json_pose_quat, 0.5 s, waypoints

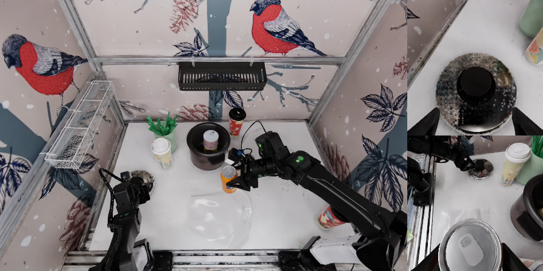R 232 -12 269, 9 78 -62, 98 -17 -6, 63. L 267 390 79, 75 23 -62, 30 -95 0, 81. Camera -105 87 908, 63 0 -77, 0 -100 0
{"right": {"position": [0.232, -0.012, 0.269], "rotation": [0.301, -0.697, -0.571, -0.312], "gripper": 0.063}, "left": {"position": [0.267, 0.390, 0.079], "rotation": [0.066, -0.890, -0.137, -0.429], "gripper": 0.081}}

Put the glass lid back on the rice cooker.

{"right": {"position": [0.232, 0.000, 0.299], "rotation": [0.325, -0.656, -0.585, -0.350], "gripper": 0.022}, "left": {"position": [0.267, 0.389, 0.079], "rotation": [0.065, -0.891, -0.137, -0.428], "gripper": 0.080}}
